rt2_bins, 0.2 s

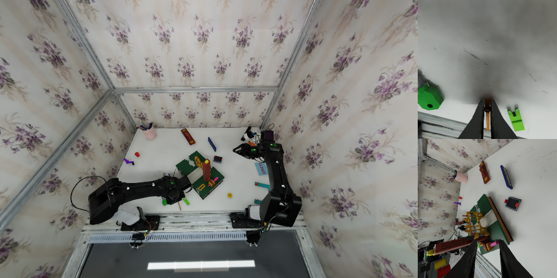R 315 -242 245, 43 68 -59, 12 -69 -71, 30. L 124 119 14, 5 2 -100, 39 -92 0, 8. Camera -128 -71 883, 65 -1 -76, -2 -100 0

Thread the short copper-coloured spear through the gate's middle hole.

0 128 128 128 128 128 128 163 128 128 128 128 127 128 255
